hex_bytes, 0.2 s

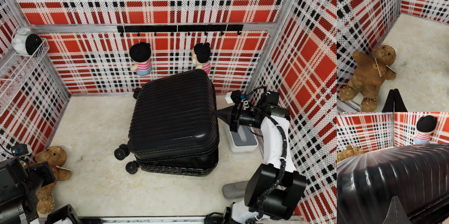R 183 570 463, -86 27 43, 45 1 90, 0. L -441 625 270, -33 62 71, 91 0 42, 0. Camera 885, 0 77 64, 100 1 0

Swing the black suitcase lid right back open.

99679E89B8087697EAFFF800800800800800800FFF
